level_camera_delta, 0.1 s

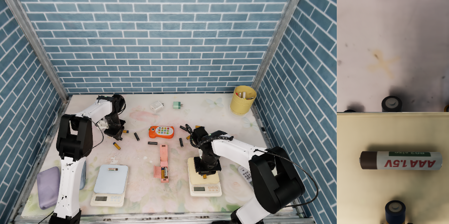R 163 815 366, 1 100 -3, 100 -1 6, 20. L -254 851 574, 0 100 -5, 35 5 94, 13. Camera 866, 1 75 66, 100 -1 0

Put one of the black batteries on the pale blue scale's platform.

R500455490503514500499 L502446499504516499487
